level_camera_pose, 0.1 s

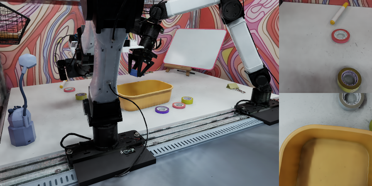R -16 184 791, -38 87 -31, -62 2 78, 50. L -243 178 766, -54 39 74, 81 1 59, 92. Camera 320, 0 32 95, 100 0 0
R496546448462587469438502578050 L439545442446539574581501559092

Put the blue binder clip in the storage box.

R494548448461587470439500579038 L439544442446539574581501559092
